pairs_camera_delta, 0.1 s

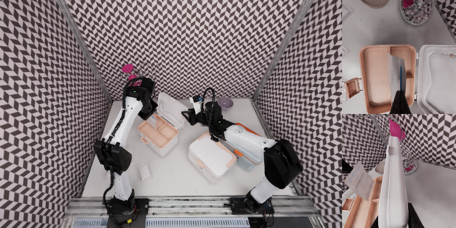R 78 -9 825, -72 -27 64, 69 -33 64, 24. L -118 -1 812, 2 31 95, 66 -72 22, 1. Camera 878, -3 -63 -78

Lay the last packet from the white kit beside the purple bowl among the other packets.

R: position x=+0 y=+0 z=+0 rotation rx=+0.1 ry=+0.0 rz=+0.0 grip=-5 | L: position x=-2 y=+1 z=-2 rotation rx=+0.1 ry=+0.1 rz=+0.4 grip=-1
